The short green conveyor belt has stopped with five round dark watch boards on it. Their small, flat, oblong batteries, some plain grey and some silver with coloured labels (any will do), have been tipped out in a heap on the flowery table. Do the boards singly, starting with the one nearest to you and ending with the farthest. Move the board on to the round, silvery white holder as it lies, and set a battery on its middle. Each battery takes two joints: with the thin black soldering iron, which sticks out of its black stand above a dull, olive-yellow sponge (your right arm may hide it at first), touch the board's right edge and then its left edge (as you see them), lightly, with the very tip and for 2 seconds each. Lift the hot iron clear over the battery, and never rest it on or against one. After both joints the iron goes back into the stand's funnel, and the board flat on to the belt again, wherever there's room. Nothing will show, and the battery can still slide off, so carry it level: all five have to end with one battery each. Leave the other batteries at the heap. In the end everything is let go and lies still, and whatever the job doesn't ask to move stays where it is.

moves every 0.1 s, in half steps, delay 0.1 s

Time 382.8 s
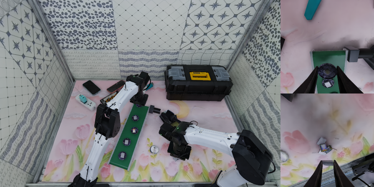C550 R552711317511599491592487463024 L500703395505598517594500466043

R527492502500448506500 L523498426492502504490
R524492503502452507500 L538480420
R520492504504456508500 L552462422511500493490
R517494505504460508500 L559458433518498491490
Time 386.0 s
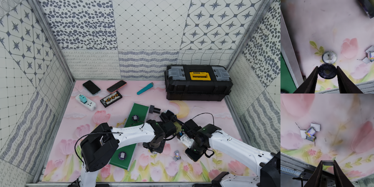C550 R570708319504600497577499564024 L519711329502599512594502465043

R493498502502500507500 L515490498505498497490
R494498500 L515490498
R496500501 L515490498
L515492498
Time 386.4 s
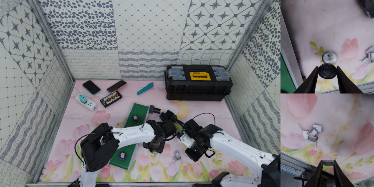C550 R569708319501600497577501564024 L519711329502599513594502466043

L513492498
L512492502
L509492505
L507494504
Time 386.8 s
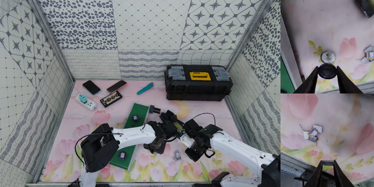C550 R569708319501600497577501564023 L520711329503599514594502466043

hold
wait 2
L499508504
L500514508
L500524515
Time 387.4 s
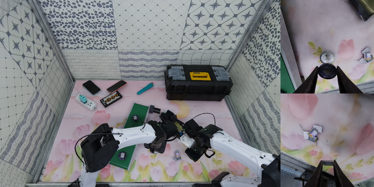C550 R569708319501600497577501564023 L521710329504599515594502467042

L498532518
L495532515
L493532510
L494530505
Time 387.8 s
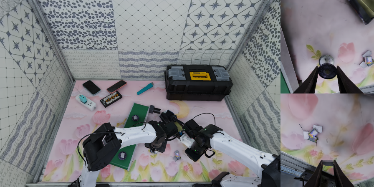C550 R569708319501600497577501564023 L522713331504599515595501467042

L491534501
L488538498497504503490
L487540494496504505490
L488538492496504505490
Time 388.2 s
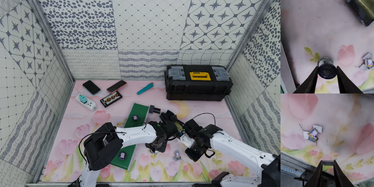C550 R569708319501600497577501564023 L523715332506599516594500467042

L490536491496504505490
L488532490496504505490
L488526492496502505490
L485524493496502507490
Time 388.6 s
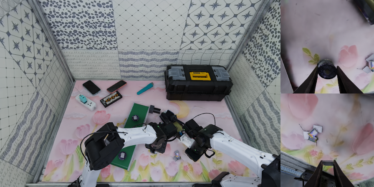C550 R569708319501600497577501564023 L523717331505599516594500467042

L485522493496502507490
L485522493496502507490
L485520493496502505490
L487518494496502505490
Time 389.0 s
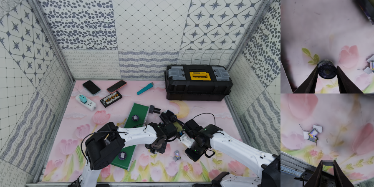C550 R569708319501600497577501564023 L523718331505599516594500467042

L491514495
L497506497
L497502497
hold
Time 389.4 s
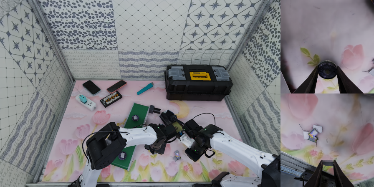C550 R569708319501600497577501564023 L522719331503599515594502466042

hold
hold
L499498497500500500523
L499500497500500500523
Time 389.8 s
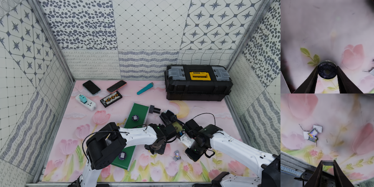C550 R569708319501600497577501564023 L521720331503599515594503466045

L501500496498500499516
L512500495497502495500
L513500493497502495500
L512502495497502495500
L512484495
L512470495
L508452494
L509436497500500494500
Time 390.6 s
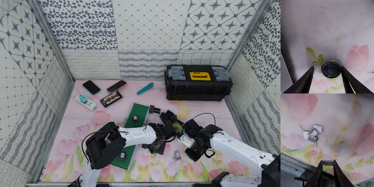C550 R569708319501600497577501564023 L520719331501599515594504467064

R486500504500494500500 L479424493
R472498508500488500500 L451418491
R467498511500486500500 L440428490
R450492520503480503500 L426442483
